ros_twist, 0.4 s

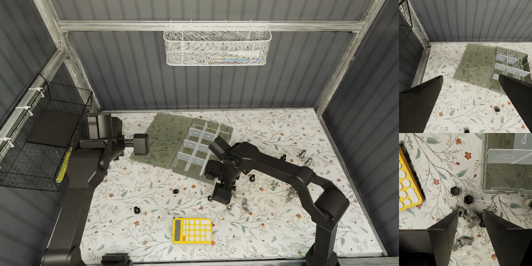R 289 -27 80, 8 19 -98, 94 -34 1, 37. L 349 297 292, 76 -2 -65, -2 -100 1, 86. Camera -116 66 887, 63 -1 -77, -2 -100 0

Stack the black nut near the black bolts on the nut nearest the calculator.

right_twist: {linear: {x: 0.000, y: 0.001, z: 0.002}, angular: {x: 0.00, y: 0.01, z: 0.00}}
right_gripper: {position: 0.037}
left_twist: {linear: {x: 0.000, y: 0.000, z: 0.000}, angular: {x: 0.00, y: 0.00, z: 0.00}}
left_gripper: {position: 0.086}
